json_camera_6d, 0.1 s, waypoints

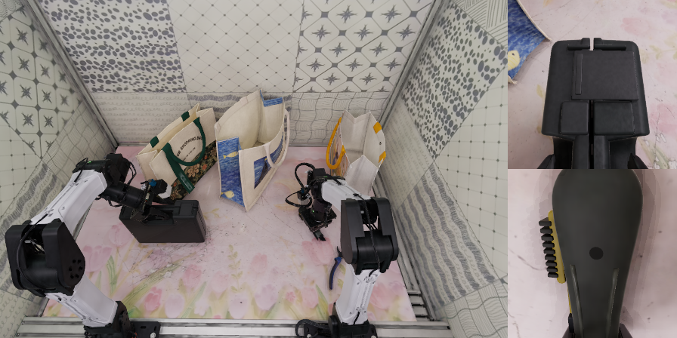R 215 207 949, 1 65 76, 91 -32 26, 26. L -264 125 817, 75 41 52, 1 78 -63, 49. Camera 885, -1 -63 -77
{"right": {"position": [0.215, 0.207, 0.949], "rotation": [-0.409, -0.689, 0.599, 0.913, -0.317, 0.259], "gripper": 0.026}, "left": {"position": [-0.264, 0.125, 0.817], "rotation": [0.665, -0.472, -0.579, 0.006, 0.779, -0.627], "gripper": 0.049}}

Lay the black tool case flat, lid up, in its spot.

{"right": {"position": [0.216, 0.207, 0.949], "rotation": [-0.406, -0.697, 0.592, 0.914, -0.322, 0.248], "gripper": 0.000}, "left": {"position": [-0.275, 0.098, 0.785], "rotation": [0.779, -0.429, -0.458, 0.072, 0.786, -0.614], "gripper": 0.050}}
